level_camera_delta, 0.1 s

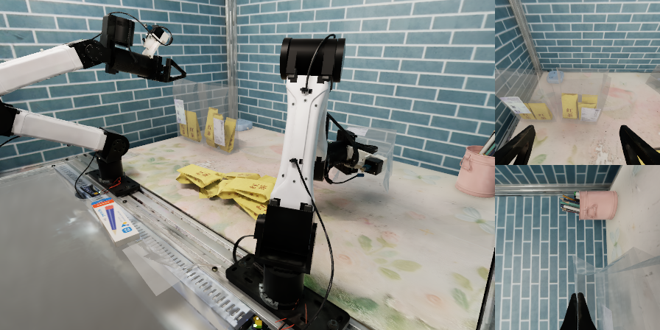R 320 250 708, 96 1 29, -1 100 -1, 1. L -226 86 933, 65 27 71, 73 0 -68, 88. Camera 377, 0 39 92, 100 0 0

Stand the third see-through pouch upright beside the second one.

R497468503503497496499 L500500500500500500501
